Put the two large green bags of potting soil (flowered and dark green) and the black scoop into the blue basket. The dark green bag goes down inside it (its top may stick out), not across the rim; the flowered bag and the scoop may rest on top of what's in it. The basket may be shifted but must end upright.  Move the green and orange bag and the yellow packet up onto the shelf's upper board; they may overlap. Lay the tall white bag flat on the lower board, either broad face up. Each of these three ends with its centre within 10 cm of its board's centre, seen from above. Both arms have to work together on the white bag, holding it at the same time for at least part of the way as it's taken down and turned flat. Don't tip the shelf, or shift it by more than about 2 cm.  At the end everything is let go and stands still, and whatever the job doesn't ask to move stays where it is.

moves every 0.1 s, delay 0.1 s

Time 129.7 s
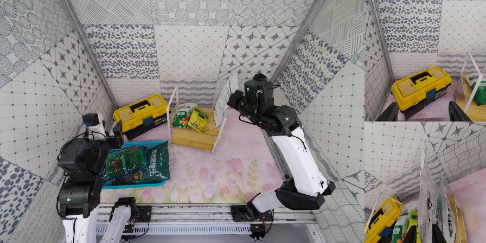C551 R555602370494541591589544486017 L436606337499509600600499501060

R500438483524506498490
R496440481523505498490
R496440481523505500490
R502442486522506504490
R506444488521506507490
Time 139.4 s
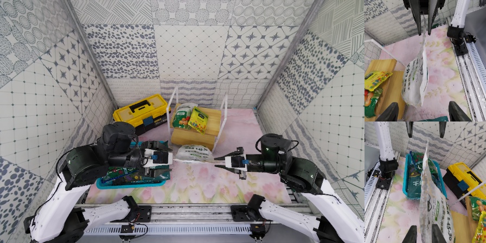C551 R532625306410538518502462592016 L492617304584551519497539408060

L500502501
L500502501
L500502501
L500502501
L500502501
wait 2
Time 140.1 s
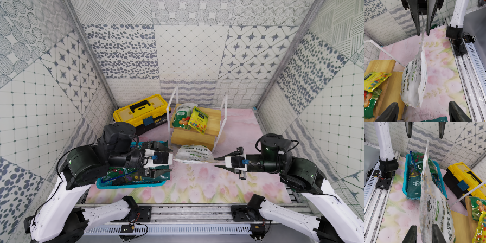C551 R532625306410539518502462592016 L492617304584551518497538408060

hold
L506504503499500501500
L513507504
L519510506498500500500
L522509509
L521506512
L515500511501497498500
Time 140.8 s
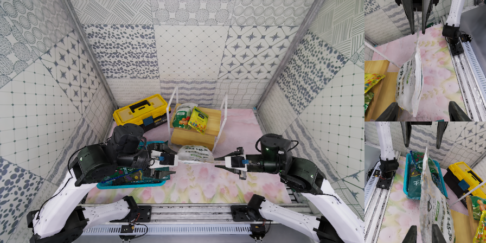C551 R532626306410539518502462593016 L496621304584553514493535407060

L513498510501497498500
L512499509501497498500
L511499507502497498500
L512501506501497498500
L510499507502497498500
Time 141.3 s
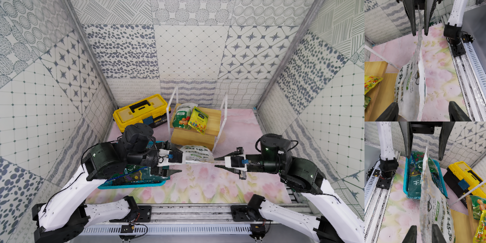C551 R532626306410539518502462593016 L501624306583554514493534406060

L510499507501497498500
L510499507502497498500
L510499506501498498500
L508499506
L505497506501497499500
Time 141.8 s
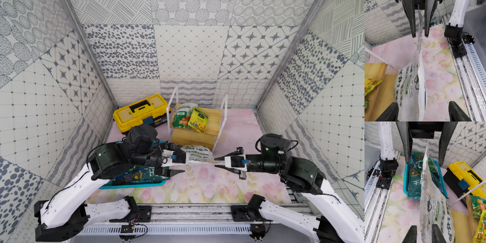C551 R532626306410539518502462593016 L504626307583554514494534406060

L504496505501498499500
L503496504501498499500
L503496504
L502495503502498498500
L502495502
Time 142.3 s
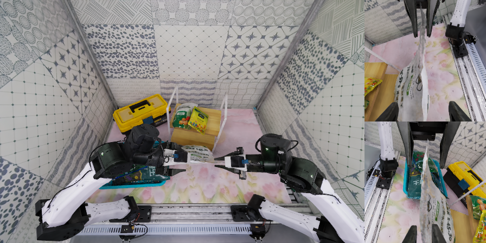C551 R532626306410539518502462593016 L505626308583554515494534406060

L501496501
L500498501
hold
hold
hold
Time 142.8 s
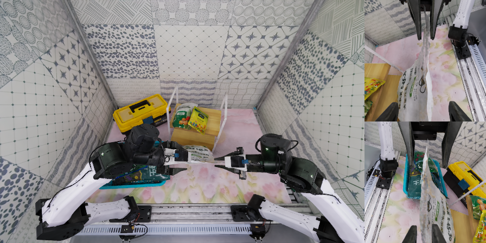C551 R532626306410539518502462593016 L505625309583553516496536407060

L499500499500500500460
L499500499500500500460
L499500499500500500460
L499499501500499500478
L499499501500500500484
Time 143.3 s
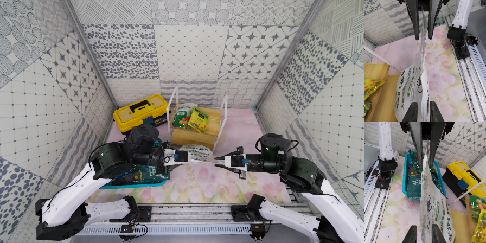C551 R532626306410539519503462592016 L505625308584553516496535407016

L499499501500499500487
L500499500500500500487
L500499500500500500487
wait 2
R500506498502498499490 L500504498502499500490
R500510497505498499490 L501508497504498500490
R501517496508497499490 L501515496507497499490
R502524496509497499490 L502520496509496500490
R503527496512497499490 L503524496512496500490
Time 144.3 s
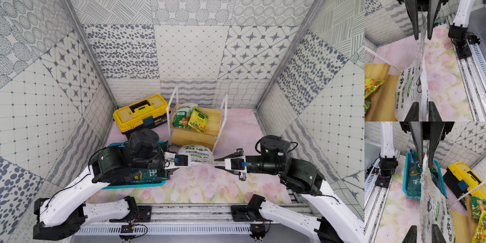C551 R532628305410539518501459591016 L505628306584552519497538408013

R503528496514496499490 L503525496514495500490
R503531497516496499490 L503528497516494499490
R503533498518496499490 L502529498517494500490
R503534499519496499490 L502530499518493500490
R503534499520496500490 L503531499519493500490
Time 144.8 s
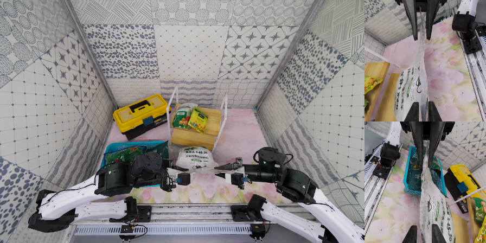C551 R534640303409537519495446584016 L507640302583548530501552414013

R503535500520496499490 L503532500520492499490
R503535500521496499490 L502532501520492499490
R503533501521496499490 L502530502520492499490
R503532502521496500490 L502528502520492500490
R503530503520496500490 L502526503519493500490
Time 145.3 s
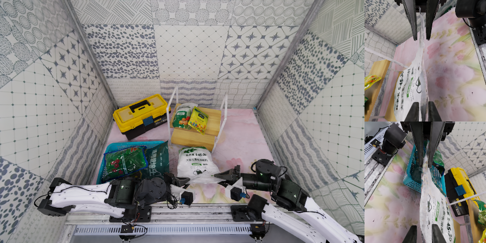C551 R536654301408534520490430571016 L510654299581540543506567426013

R502526502519495500490 L501522504518493499490
R501518502516496500490 L499515506514494499490
R500515502514496501490 L498512506513494499490
R500513502513497501490 L498509505511494499490
R500514501511497501490 L498510505510494499490
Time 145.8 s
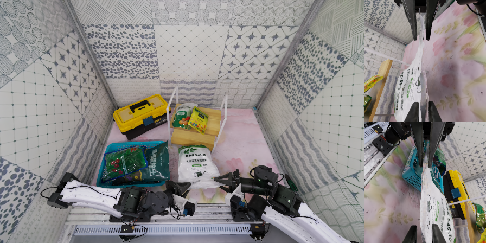C551 R537662301407531522487420559016 L511663298580532551508578438013

R501512501509497500490 L498508505508494499490
R500508501507498500490 L498504506506495499490
R500508501507498500490 L497503506506495499490
R500510501507498500490 L497505505506495499490
R500512501507498500490 L498508505506495499490
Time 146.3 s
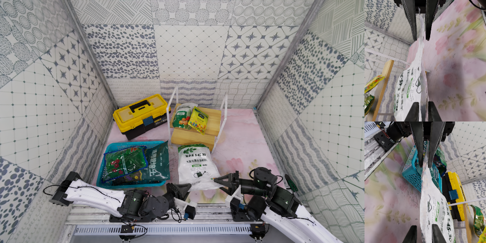C551 R538665301407529522486416552016 L512666297579528555509582444013

R500512501507498500490 L498507505506495499490
R500509501506498500490 L497504506505495499490
R499506501505499501490 L496501506504495499490
R499505501504499501490 L496500506503495499490
R499505501503499500490 L496500506502495499490
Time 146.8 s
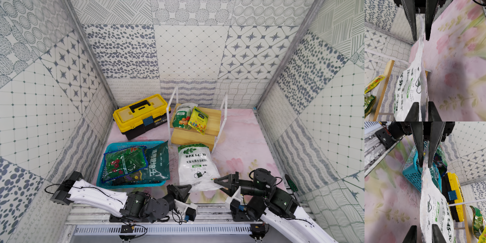C551 R538667301407528522486414549016 L512669297579526556510585448013

R499505502 L496500506502495499490
R499504502 L496500506502495499490
R499504501 L496500506501496499490
R499503501 L496499506501496499490
R499502501 L497498505500497499490
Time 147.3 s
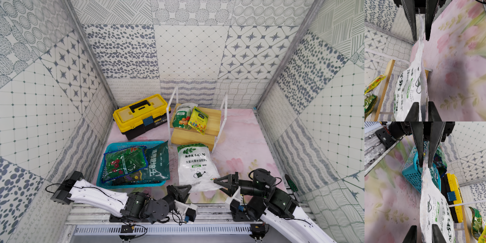C551 R538668301406527521486413548016 L512669297578525557510585449013

L497497504500497499490
L498497504500497499490
L498497504
L498497504
L498497504
R501502501 L498497503
R501502501 L498497503
L498498503
L498497503
L498497503
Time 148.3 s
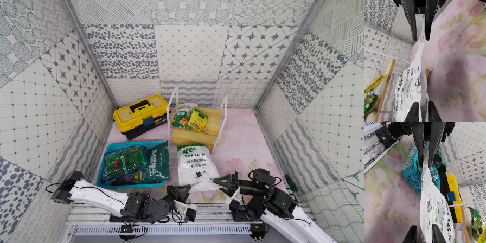C551 R538668301406527522486413546016 L512669297578525558510586450013

L499497503
L499497503
L499498503
L499497503
L499497503500498498538
L499497503500498498538
L500498501500500499528
L506504491500507503500
R500501498 L507505490500508503500
R500501498 L507505490500508503500
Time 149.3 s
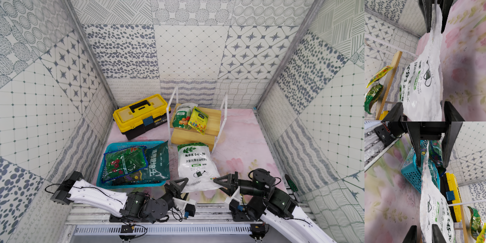C551 R538668302406527523486412546016 L509667301573522564518585451049

R500501498 L507505490500508503500
L505504489500508503500
L502503488500507503500
L495501485499505502500
L487499482499504502500
R500498500 L476496482498503503500
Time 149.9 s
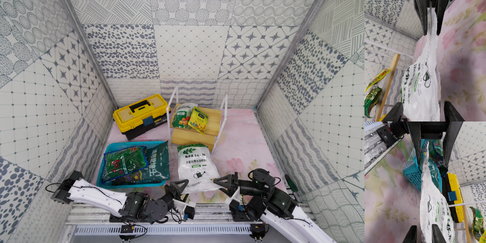C551 R538669301407528521484413547016 L509668298576523561514586450049

R500496501 L466496487497501505500
R499495502 L461493499494499508500
R499496502 L459492510492496510500
R499497502 L465483521488492510500
L471475526486490509500
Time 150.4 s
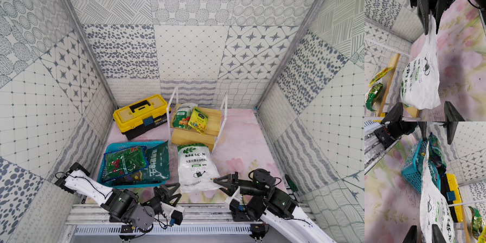C551 R538668301406527522486413547016 L498659294578528556513581443049

L480477525484491509500
L488485518483494510500
R499498501 L489488513482497508500
R500497501 L488486511481498505500
R500497501 L484485509481499502500
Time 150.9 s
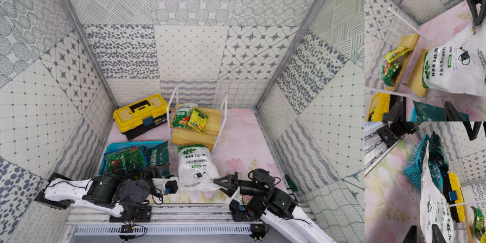C551 R538669301407528522485413548016 L490642308566537565527569433049

R500497501 L483484505481500499500
R499497500 L481485500482501498500
R499497500 L481485497481501497500
R499497500 L482486494482501497500
R500497501 L483488492482500496500
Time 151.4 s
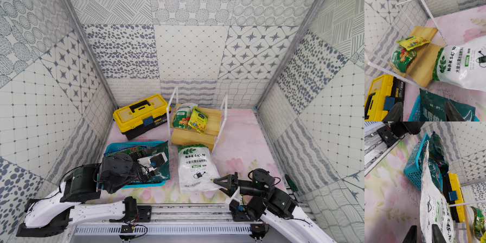C551 R538669301407529522484413547016 L479627316561541568544553428049

R500497501 L487492490482501496500
R500497501 L488492490481500495500
R500497500 L493496489483501496500
R500497500 L499500487484503496500
R500498500 L506509486487506499500
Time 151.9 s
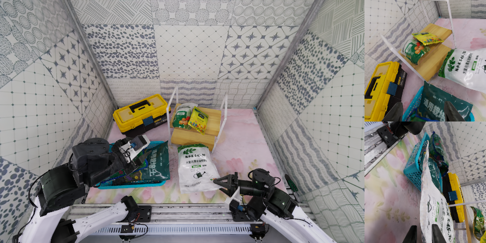C551 R538669301407528522485413547016 L469615317557542570559539429049

R500498500 L508513488489507501500
R500498500 L508515490491507502500
R500498500 L508513492492506501500
L507511493493505501500
L508510493494505501500
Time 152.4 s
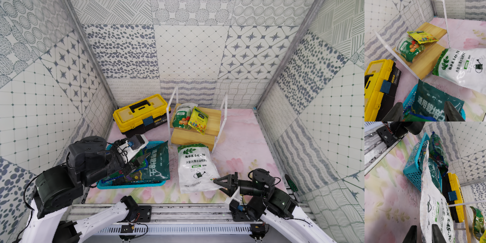C551 R538669301407528522485413547016 L469616316559546567558534426049

L507509495495504501500
L504506496497503501500
L501504499
L500503499
hold
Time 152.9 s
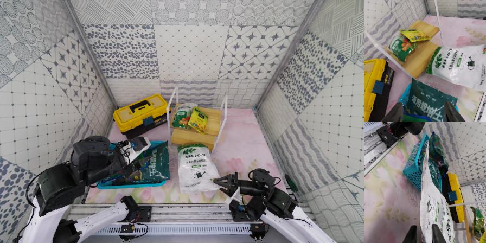C551 R538669301406528521485413547016 L471618314561549562555530422049

hold
hold
hold
hold
hold
hold
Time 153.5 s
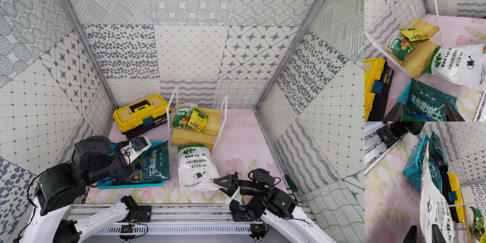C551 R538669301406528521485413547016 L471619314561550562555530422049

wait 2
R498483520501507506490
R496467540501514511490
R488464541500518517490
R482464532500519522490
R477472516502515527490
R477484510501513530490
